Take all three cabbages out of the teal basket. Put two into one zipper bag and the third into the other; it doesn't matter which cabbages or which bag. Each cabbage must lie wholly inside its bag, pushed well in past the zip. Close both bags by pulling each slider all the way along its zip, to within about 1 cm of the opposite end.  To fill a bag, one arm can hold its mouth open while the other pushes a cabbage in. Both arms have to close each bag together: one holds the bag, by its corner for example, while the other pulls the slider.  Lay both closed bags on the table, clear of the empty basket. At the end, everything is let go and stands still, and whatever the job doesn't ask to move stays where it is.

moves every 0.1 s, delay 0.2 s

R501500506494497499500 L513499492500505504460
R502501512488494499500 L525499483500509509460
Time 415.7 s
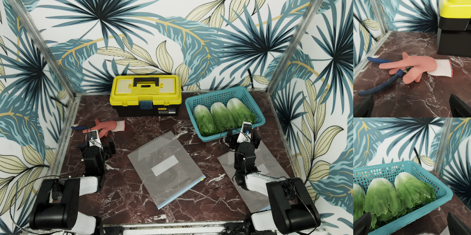C556 R574711380522516596597493479095 L411729371475536590597504525095

R501498514487493499500 L528498480500510510460
R500498516485492498500 L531492480503512512473
R498506514481490498500 L529489480504511514483
R499510512481491498500 L526492481503510513500
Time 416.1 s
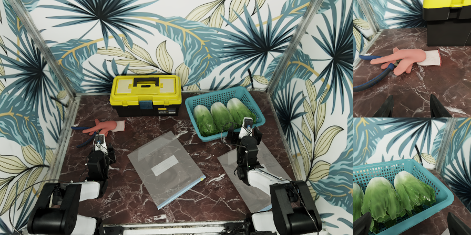C556 R575709385519524595598491483095 L420730366483537591598511514033

R499510512480490498500 L527491480503510514500
R498512512478489497500 L527492479503510514500
R498513511480490498500 L525495480502509513500
R498515511479489498500 L525498478501509514500
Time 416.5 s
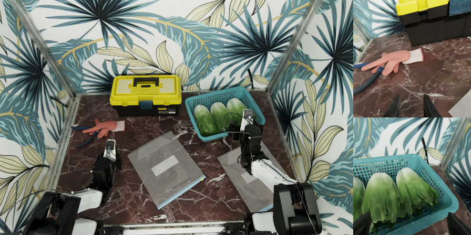C556 R576708390513538591599487492095 L432728359493533594597523500029

R498517509477489498500 L525500477500509515500
R499514509479490498500 L522502478500508514500
R499512509479490498500 L522502478500508515500
R499513508478489498500 L523504476499508516500
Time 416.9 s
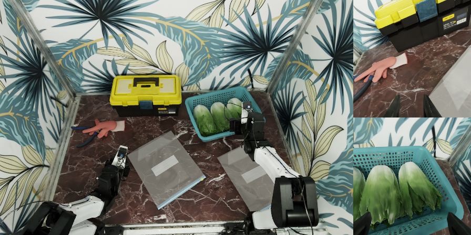C556 R576709395507552585599484501095 L442726354502530595594533488029

R499513504482491499500 L516504481499506513500
R499514503481491499500 L515503482499506514500
R499514502480491499500 L517506480499506515500
R500512508479490499500 L525505476499509516500
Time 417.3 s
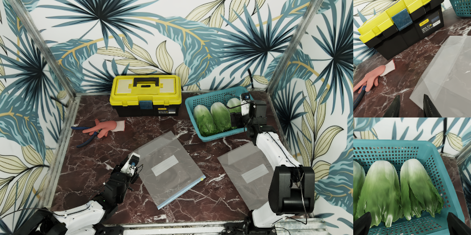C556 R576710400502566575598482513095 L452726347510530595586545477029

R501512507479490499500 L527502476500509516500
R501514504478490499500 L523500480501507515500
R500516501478490499500 L524496482502507514500
R500516502482492500500 L526494482502508515500
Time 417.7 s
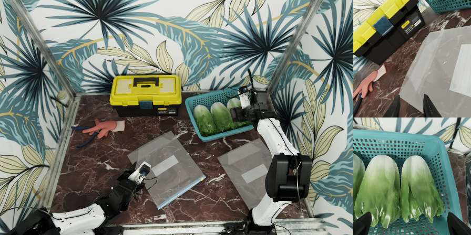C556 R576710406499577564596482523095 L463728339520534592574556463029

R500517502487495500500 L529496480502509516500
R500516500491497501500 L524498484501507515500
R501515504494498501500 L523501483501508516500
R502512510496498501500 L525502482502509516500
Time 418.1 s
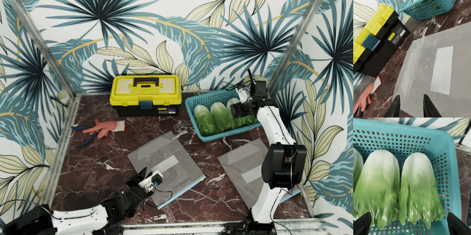C556 R577713409497583556594484529095 L473726333528535589563564455029

R502509512497498501500 L521501484502508513500
R503510513497499502500 L523503484502508513500
R503511513497499502500 L525504483502507513500
R503510510497499502500 L523503486502506511500
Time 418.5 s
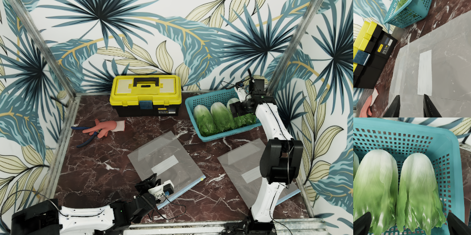C556 R577716413497584554594484530095 L482728327533540585547571448029

R502512510497499502500 L523506485502502507500
R502512511497499501500 L523509485502499503500
R502511511498498501500 L523509485502498501500
R502513512498498501500 L523510486502496498500
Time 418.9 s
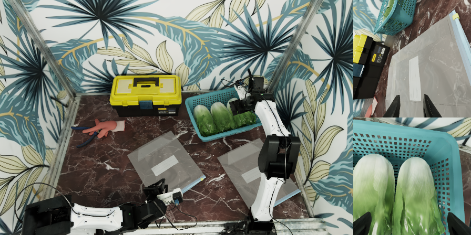C556 R578718418497584553594484530095 L492731320537544582533576445029

R503513510497499502500 L522508489502495496500
R503511512498499502500 L522508490502495495500
R502510507497499502500 L515502495501495494500
R501508501497499502500 L512500496502495494500
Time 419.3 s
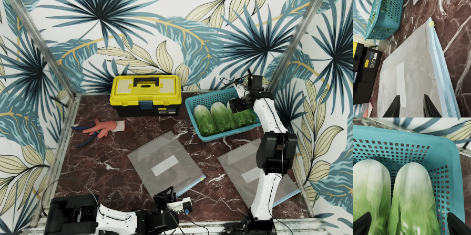C556 R578720422497584554594484530095 L499738315536545582529578444029

R500506498497499501500 L511499496502495495500
R500506498497499501500 L512502495502496496500
R500506498498499501500 L510502496501496496500
R500506498 L507501498502496497500
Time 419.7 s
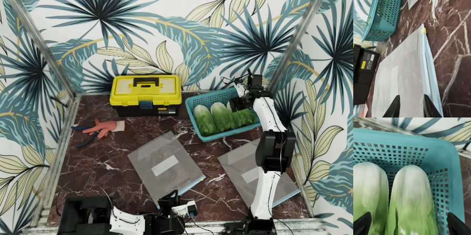C556 R579721423497585553594484530095 L503740313536544582532577445029

R500505499 L507500498502496497500
R500505499 L507500497502497497500
R500504499 L507500497502497497500
L506500498502497497500
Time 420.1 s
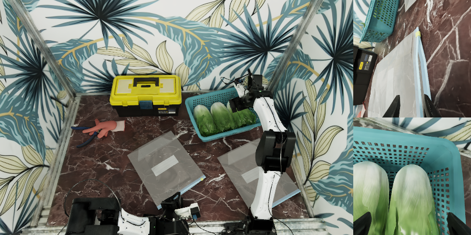C556 R579722423496585552594485531095 L506742311536544582533577445029

L504498500502497497500
L502496501501497497500
L501495501502497498500
L501496501502497498500
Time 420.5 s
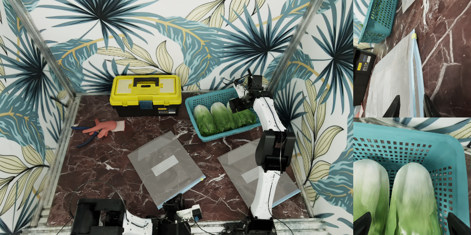C556 R579722423496586551594486532095 L507743311536544582533577445029

L501496501502497498500
L500497501501498499500
hold
hold
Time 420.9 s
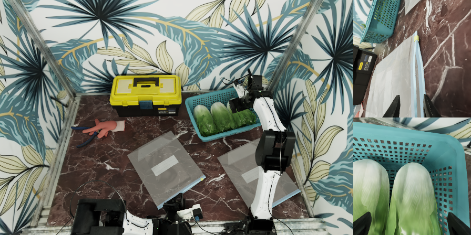C556 R579722423496586551594486532095 L507742311535542584536576446029

hold
hold
hold
hold
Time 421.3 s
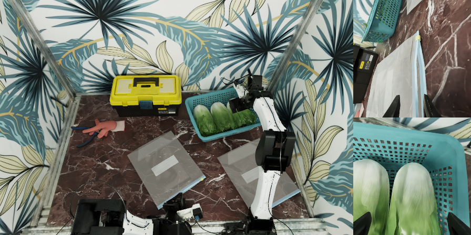C556 R579722423496586551594486532095 L507742311535542584536577447029

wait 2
L499501500
L497503499
L495505501
L494506504
L494506504
L493508505
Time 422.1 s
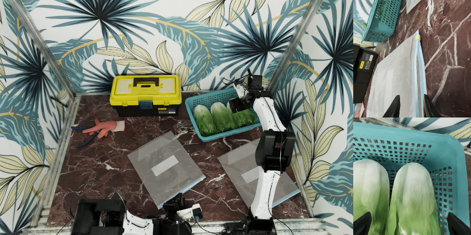C556 R579722423496586551594486532095 L507742311535542584536577447029

L493509506
L493509506
L493510507
L494510506
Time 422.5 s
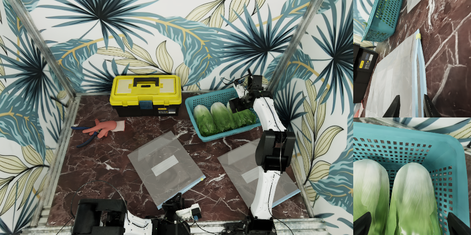C556 R579722423496586551594486532095 L506743312535541584537577447029

L495510505
L495511505
L496511505
L495511504
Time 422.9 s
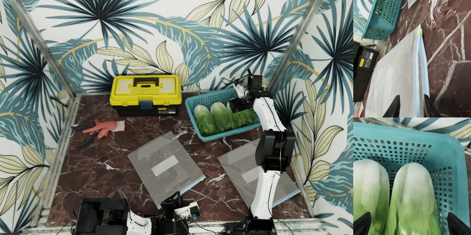C556 R579722423496586551594486532095 L505744313534541585537577448029

L495511504
L496510504
L496510504
L495511505
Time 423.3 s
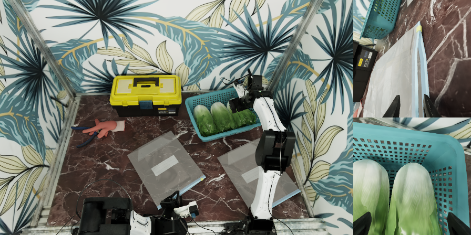C556 R579722423496586552594486532095 L504746314534541585537577448029

L495511504
L496510504
L496510503
L497511504
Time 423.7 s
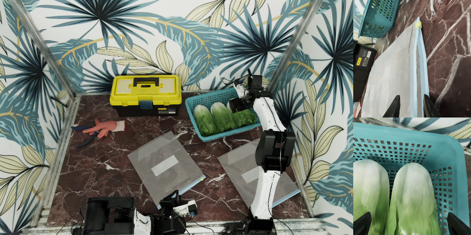C556 R579722423496586552594486532095 L503748316534541585537577448029

L496510503
L495513503499502502500
L493516502498503503500
L493516501498503504500
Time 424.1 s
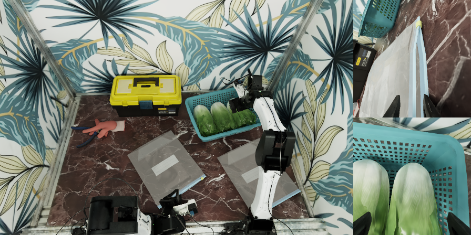C556 R579722423496586552594486532095 L503748317535539585539576449029

L500500500500500500500
L500500500500500500500
hold
L498501502
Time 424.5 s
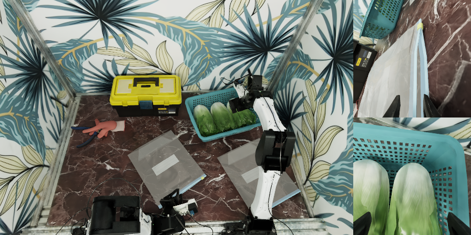C556 R579722423496586552594486532095 L504748317535538585541576449029

L498500502
L498498502
L498498501
L499498500
L499498500
L499498500
L498498501
L498498501
L499498500
L500498500
hold
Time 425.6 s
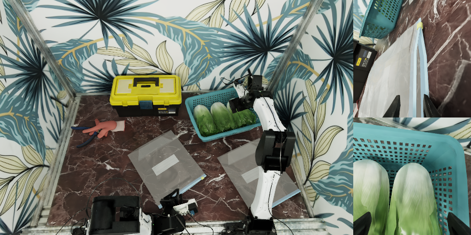C556 R579722423496586552594486532095 L504748317535538585540576449029

hold
hold
hold
hold
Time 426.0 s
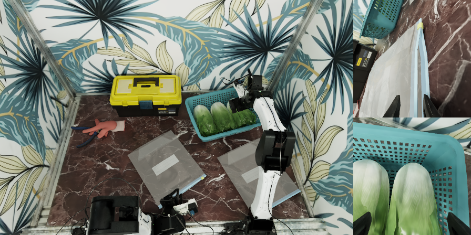C556 R579722423496586552594486532095 L504748317535538585540576449029

L500500500500500499471
L500500500500500499471
L500500500500500499490
hold
hold
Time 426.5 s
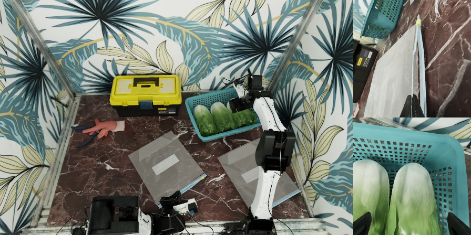C556 R579722423496586552594486532095 L504748317535538586540577450002

hold
hold
hold
hold
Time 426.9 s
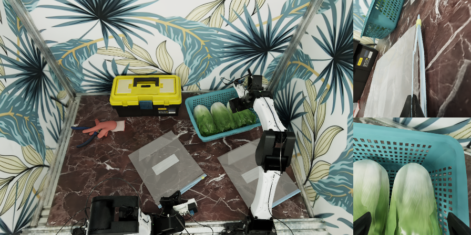C556 R579722423496586552594486532095 L504748317535538586541576450002

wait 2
R502509504500499500500 L496488505499497500505
R504518509 L492474510498494500500
R504519509 L492475510498495500500
R505529510498498501500 L490471512498493501500
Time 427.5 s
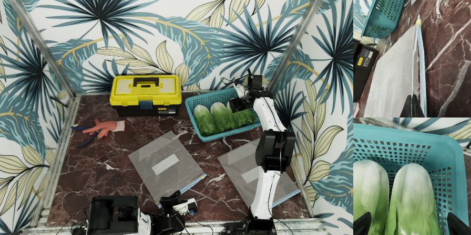C556 R579722423496585553594485531095 L503745318534538586543575450002

R504540512497497501500 L487474513498492504500
R502541510496497501500 L488481510498494506500
R501543506495497502500 L487475512499493505500
R499539504496497502500 L485473513498492506500
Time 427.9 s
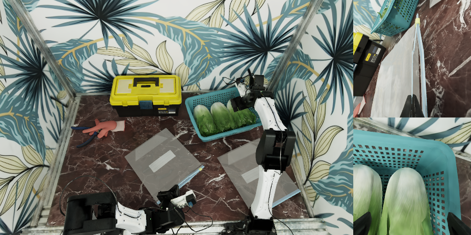C556 R581724426497584555594484531095 L501736322531538587549572451002

R498533503497497502500 L487478511499493506500
R498538501497498502500 L486471512499492505500
R498545498495498502500 L483471513499492506500
R497545496494498502500 L485476511499493506500
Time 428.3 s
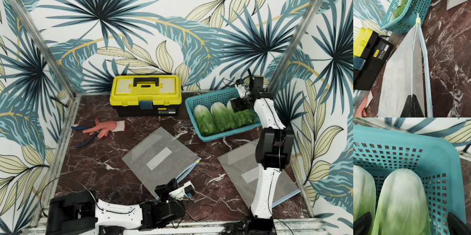C556 R582727428496583556593483531095 L499727325525540588553570453001

R499544496494498502500 L485472512499492505500
R499543495495498502500 L485473511499493506500
R499543495494498502500 L484474511499493506500
R500543490494498502500 L485478510496493500500
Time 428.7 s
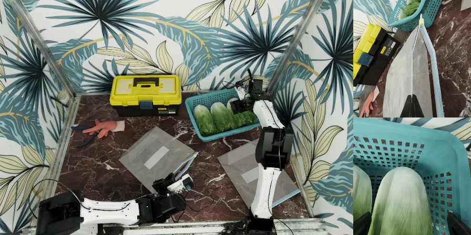C556 R583731428496583556593483531095 L496719329518542589556569455002

R502541487494499502500 L486484509492494495500
R504541482494499502500 L488489508489494491500
R507533481495500501500 L491491506489496489500
R508525483496500501500 L494492503490497489500
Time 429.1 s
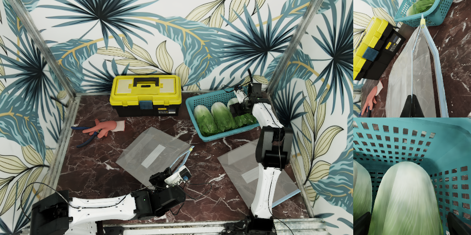C556 R582738426495584554593484533095 L492713332515547587564563456002

R506519487496500501500 L495493502489498488500
R504519489495500501500 L496492503488497486500
R503519489495500501500 L497492503490498488500
R503519489495500501495 L498492503489498487500
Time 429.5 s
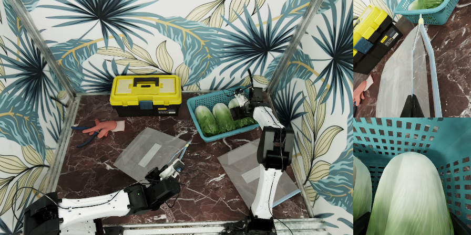C556 R584739425494583555593484533095 L490712334518553583574548453001

R502519489494500501495 L498492502488498486500
R502519489494499500490 L499493502489498488500
R500518490494499500490 L501493499493499491500
R500517491494499500490 L502495497496500496500
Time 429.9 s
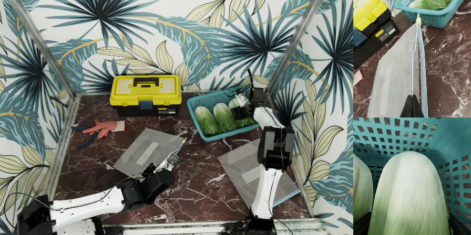C556 R584740424494583556593485533090 L488711335522558579581534452001

R498515492495499500490 L501495498
R497514493495500501490 L499494499
R497513494496500501490 L499493500
R497512495496500501490 L499493500
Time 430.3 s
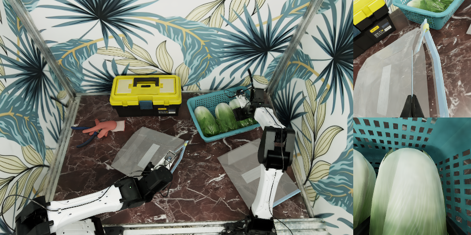C556 R585741423495584555593485533076 L489712335525560576583526451002

R497511496497500501490 L499494501
R497510496497500501490 L499497501
R497510496497500501490
R497509496497500501490
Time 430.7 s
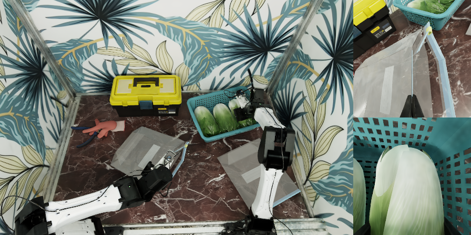C556 R585741423495584555593484533068 L489710335526560576583526451002

R498509495497500501490
R499509495497500501490
R499508495496500501495
R498509494496500501495
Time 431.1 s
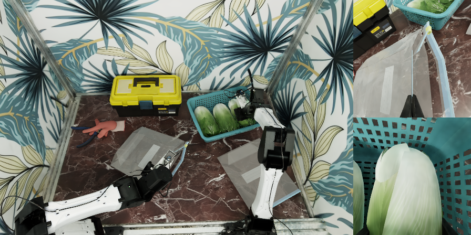C556 R585741424495583555593484533064 L489710335525560576583527451002

R498508494496500501495
R497487497496500501505
R497466500496500501500
R497446501
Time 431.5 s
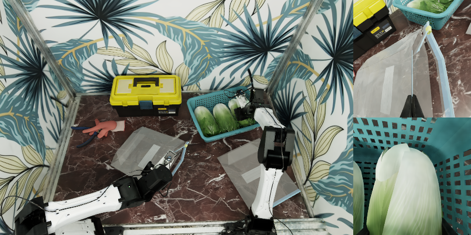C556 R585741424495584554593485533064 L489710335525560576583527451002

R497428505
R497411510507500499500
R498423514510500498500
R497423511510500498500
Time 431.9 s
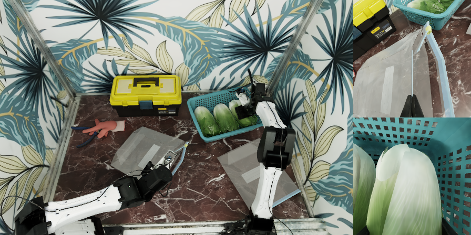C556 R585732420493590543593490535064 L489710335525560576583527451002

R490428496510500498500
R484423485511500498500
R479429475511499499500
R484430486514499499500
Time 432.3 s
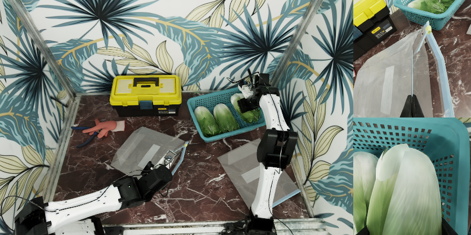C556 R584723418493591540593491535064 L489710335525560576583527451002

R486430490517499499500
R486436491516498500500
R480445482512496502500
R475446480511494503500
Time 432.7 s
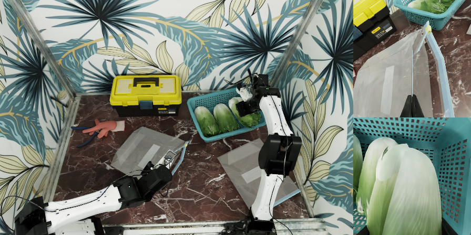C556 R579717406492593535593494537064 L489710335525560576583527451002

R471449477510492505500
R477451487512493504500
R476454486511492505500
R475456484510491505500
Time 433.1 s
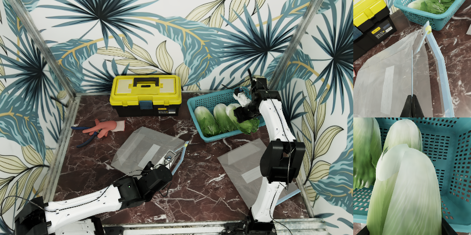C556 R573714395488595528591499541064 L489710335525560576583527451002

R471458476509490506500
R475457485511491505500
R475457484511491506500
R474459483510491507500
